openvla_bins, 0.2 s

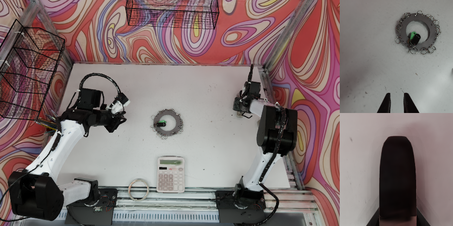R 368 -38 1084, 9 -1 100, 98 18 -9, 34. L -199 23 871, 48 4 88, 66 64 -40, 15. Camera 932, 1 -50 -87

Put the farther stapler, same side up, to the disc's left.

128 128 128 128 128 128 0 112 130 117 128 118 114 45
